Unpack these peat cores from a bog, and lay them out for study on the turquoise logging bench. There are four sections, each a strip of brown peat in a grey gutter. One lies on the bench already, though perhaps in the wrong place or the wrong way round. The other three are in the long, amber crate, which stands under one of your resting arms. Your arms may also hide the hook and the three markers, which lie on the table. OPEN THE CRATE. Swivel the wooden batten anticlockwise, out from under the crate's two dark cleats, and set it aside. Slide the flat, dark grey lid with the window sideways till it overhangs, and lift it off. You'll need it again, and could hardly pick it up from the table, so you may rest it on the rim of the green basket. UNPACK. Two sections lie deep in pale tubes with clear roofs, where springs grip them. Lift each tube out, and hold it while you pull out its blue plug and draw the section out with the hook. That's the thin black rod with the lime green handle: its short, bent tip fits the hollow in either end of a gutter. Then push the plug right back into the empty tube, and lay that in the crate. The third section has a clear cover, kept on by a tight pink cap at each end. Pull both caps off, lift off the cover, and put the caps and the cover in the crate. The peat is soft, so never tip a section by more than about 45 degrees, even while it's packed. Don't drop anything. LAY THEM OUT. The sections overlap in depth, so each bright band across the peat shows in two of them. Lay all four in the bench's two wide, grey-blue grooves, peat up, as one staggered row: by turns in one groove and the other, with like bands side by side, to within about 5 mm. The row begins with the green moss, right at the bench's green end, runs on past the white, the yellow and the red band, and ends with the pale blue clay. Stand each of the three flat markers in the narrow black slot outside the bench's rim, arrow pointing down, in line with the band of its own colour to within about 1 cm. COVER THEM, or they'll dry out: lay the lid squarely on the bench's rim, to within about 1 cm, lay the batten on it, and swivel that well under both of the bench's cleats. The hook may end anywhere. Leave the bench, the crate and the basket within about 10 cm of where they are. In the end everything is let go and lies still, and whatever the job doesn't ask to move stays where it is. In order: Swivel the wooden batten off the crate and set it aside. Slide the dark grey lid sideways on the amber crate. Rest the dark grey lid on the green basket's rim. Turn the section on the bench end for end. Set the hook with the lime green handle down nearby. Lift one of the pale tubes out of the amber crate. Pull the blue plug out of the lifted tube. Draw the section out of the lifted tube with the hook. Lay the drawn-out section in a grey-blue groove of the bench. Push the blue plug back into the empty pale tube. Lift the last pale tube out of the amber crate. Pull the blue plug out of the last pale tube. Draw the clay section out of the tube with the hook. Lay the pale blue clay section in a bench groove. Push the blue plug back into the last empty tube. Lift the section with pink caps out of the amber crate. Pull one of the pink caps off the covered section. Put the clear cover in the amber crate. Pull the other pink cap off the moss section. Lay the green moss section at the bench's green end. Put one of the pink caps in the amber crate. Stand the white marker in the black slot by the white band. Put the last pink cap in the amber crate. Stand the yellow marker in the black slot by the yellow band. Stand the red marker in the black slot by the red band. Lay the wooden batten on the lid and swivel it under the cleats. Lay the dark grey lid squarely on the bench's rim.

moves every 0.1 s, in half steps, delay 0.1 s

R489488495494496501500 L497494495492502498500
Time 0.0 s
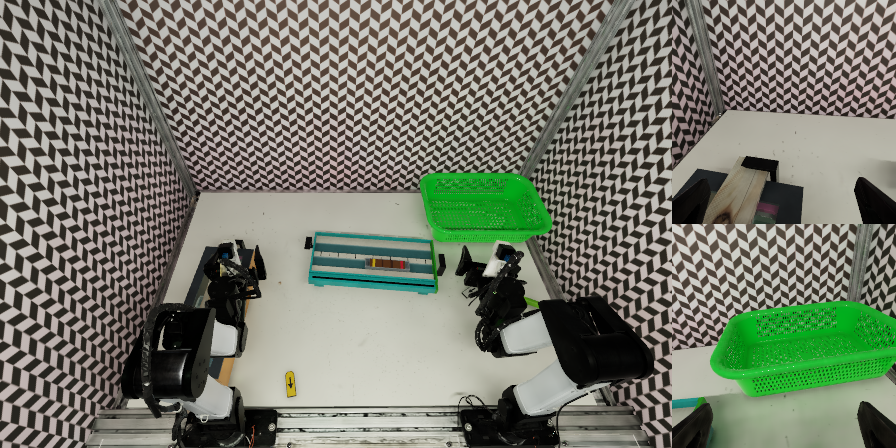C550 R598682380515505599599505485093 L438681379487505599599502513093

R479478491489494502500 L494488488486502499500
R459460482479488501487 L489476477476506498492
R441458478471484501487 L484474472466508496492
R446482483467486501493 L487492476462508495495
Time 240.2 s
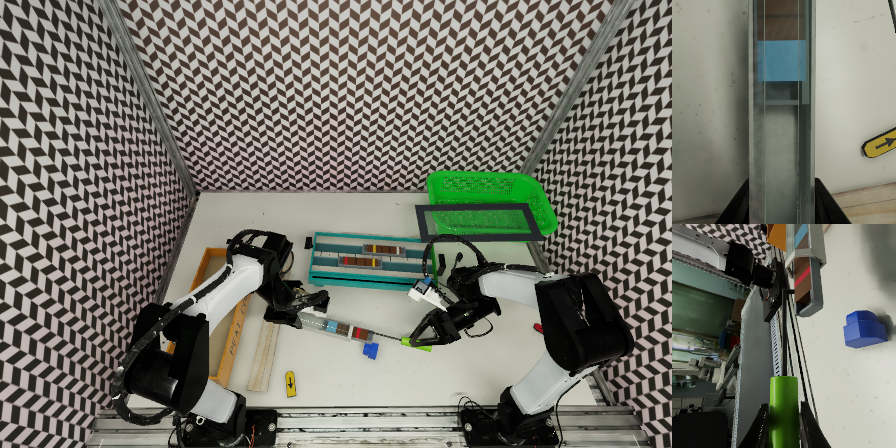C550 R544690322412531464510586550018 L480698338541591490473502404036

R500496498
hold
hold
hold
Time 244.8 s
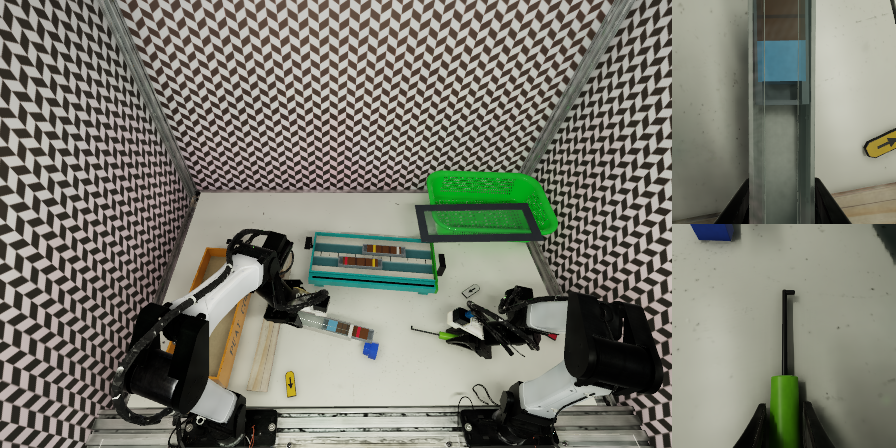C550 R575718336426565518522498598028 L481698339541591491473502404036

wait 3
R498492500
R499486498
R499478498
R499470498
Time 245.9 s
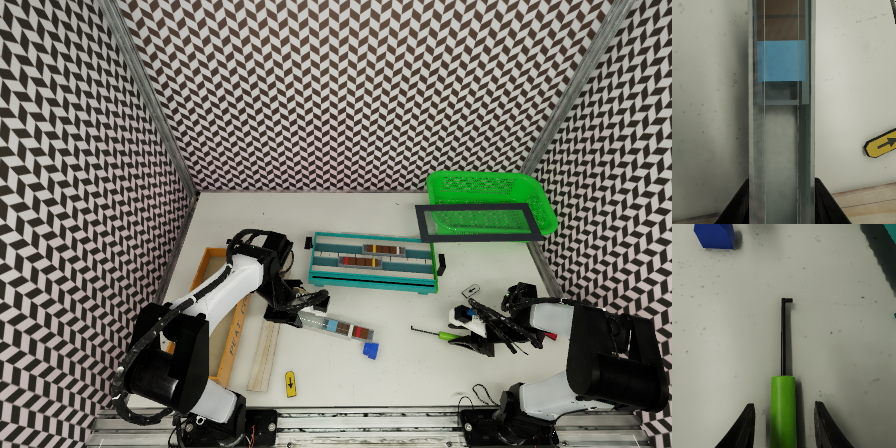C550 R575713336427566519522496598036 L481698339541591491473502404036

R460440487493502496505
R442430482489502493505
R421416479488506491507
R407412478486510489505
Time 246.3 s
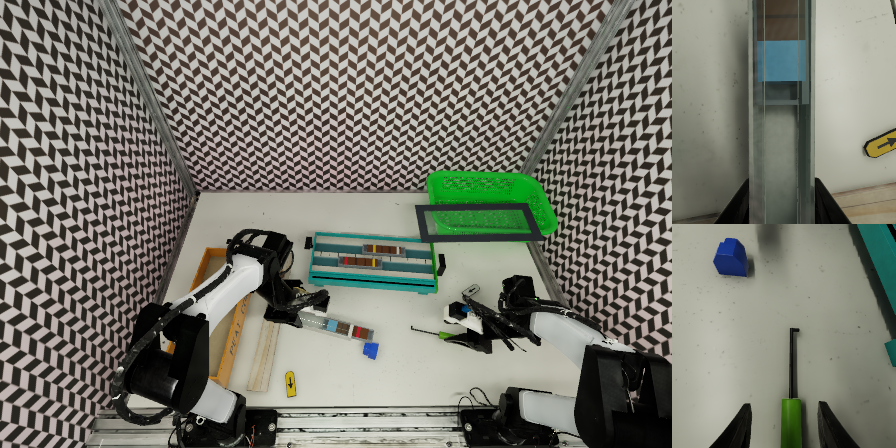C550 R568704334429568518519494598041 L481698339541591491473502404036

R410426481484514490506
R423440488484520490500
R433454497484524488500
R454466504490522491500
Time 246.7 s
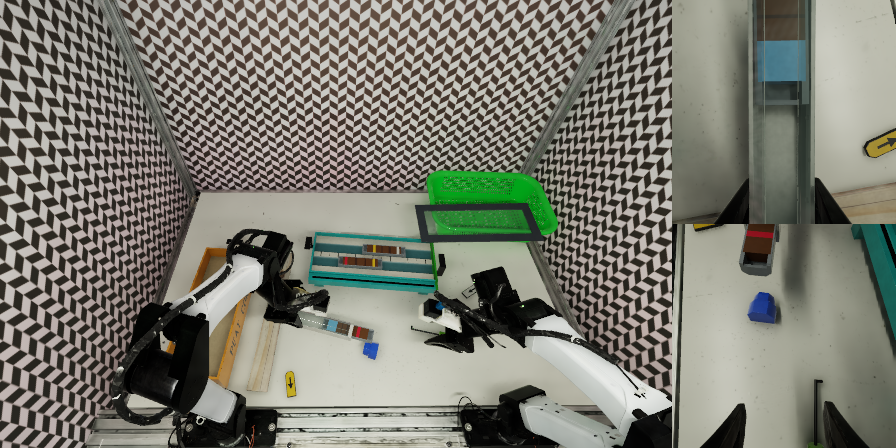C550 R553693329433573513516497599048 L481698339541591491473502404036

R449462509496520493500
R439462508497518493500
R419456504499512494500
R438462512503512497500
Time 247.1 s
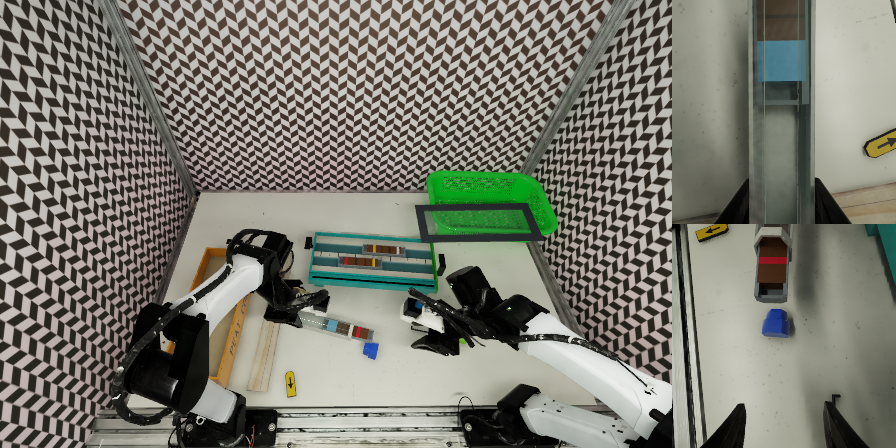C550 R544690325439579510519502598048 L481698339541591491473502404036

R436468518504514499500
R434474519504514499500
R425474515506510499500
R430472519508510502500
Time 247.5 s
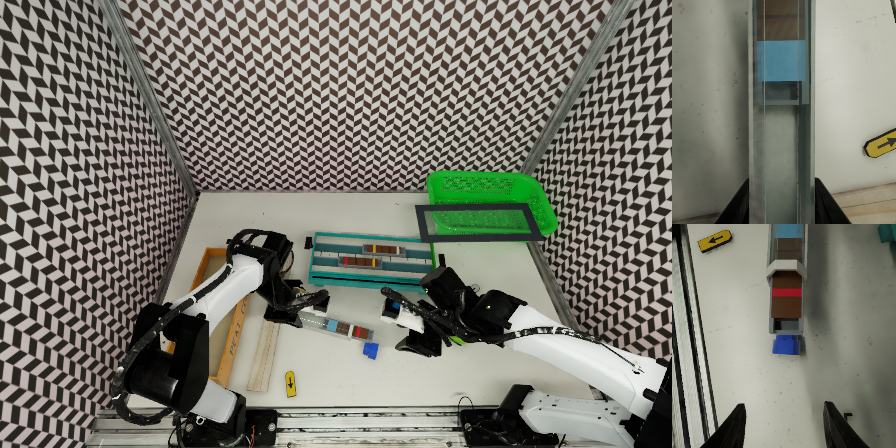C550 R535689324444583509521503598048 L481698339541591491473502404036

R442472519509510504500
R450476521509508506500
R456482521508506508500
R461484520508504510500
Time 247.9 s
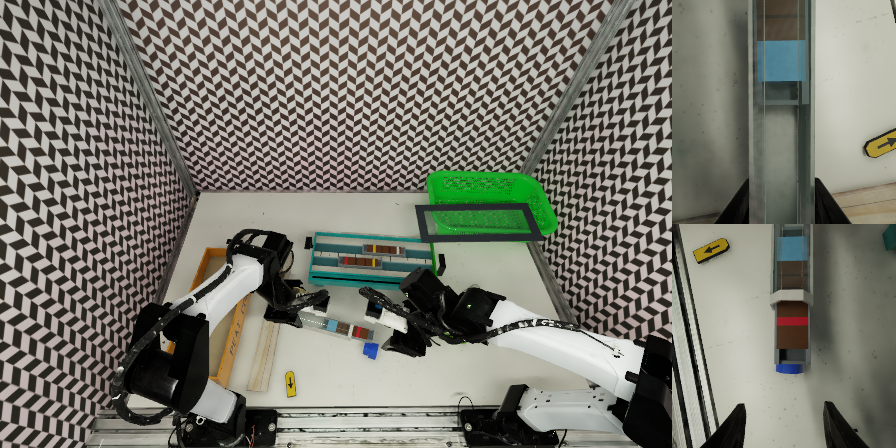C550 R529689325448585511523502597048 L481698339541591491473502404036

R461484518508504510500
R459482517508502510500
R459482517508502510500
R459482517508502510500
